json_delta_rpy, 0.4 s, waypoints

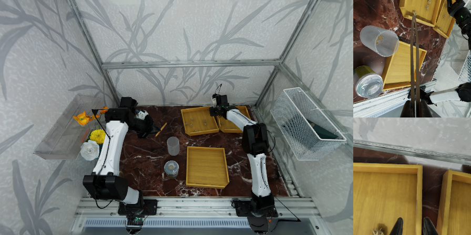R 612 -162 88, 68 14 -72, 20 -98 -1, 24. L 288 191 297, 24 -65 -72, 30 -65 69, 8. Camera -125 69 888, 64 4 -76, 2 -100 -3

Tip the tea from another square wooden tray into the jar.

{"right": {"position": {"x": 5.8, "y": -4.7, "z": -8.6}, "rotation": {"roll": -0.6, "pitch": -0.7, "yaw": -1.9}}, "left": {"position": {"x": 0.0, "y": 0.0, "z": 0.1}, "rotation": {"roll": 0.0, "pitch": 0.1, "yaw": 0.1}, "grip": 0.00}}
